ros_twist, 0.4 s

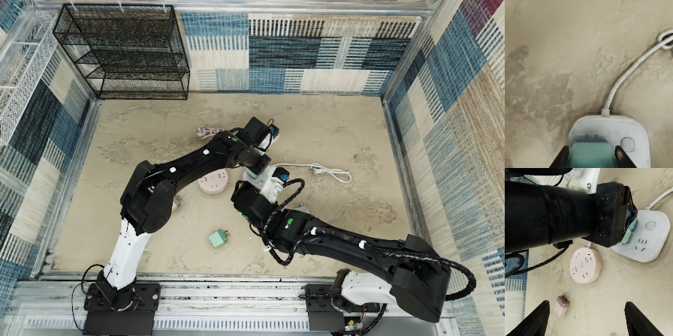R 258 -43 167, 78 28 -57, -22 -72 -65, 66. L 404 -77 73, 33 -33 -88, -69 -72 1, 39. Camera -94 -49 938, 48 0 -88, 0 -100 1

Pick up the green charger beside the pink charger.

right_twist: {linear: {x: -0.007, y: -0.014, z: -0.004}, angular: {x: 0.00, y: 0.04, z: 0.04}}
right_gripper: {position: 0.066}
left_twist: {linear: {x: -0.017, y: 0.017, z: 0.019}, angular: {x: 0.08, y: 0.09, z: 0.00}}
left_gripper: {position: 0.053}
